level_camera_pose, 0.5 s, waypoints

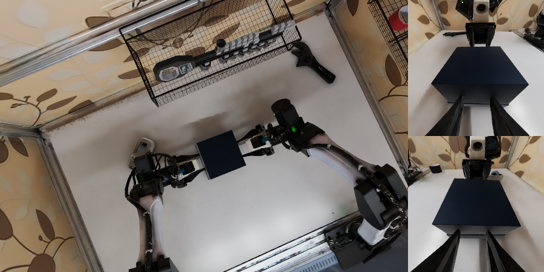R 129 910 14, -86 37 -34, -35 5 94, 41. L -16 910 -35, 86 38 34, 38 -2 -93, 41. Camera 976, 0 100 6, 100 0 0
R532727254414537466465505594041 L496728241586538534538498407041

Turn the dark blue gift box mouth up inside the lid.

R531712254414531458463521591040 L498713241590531531538479410040
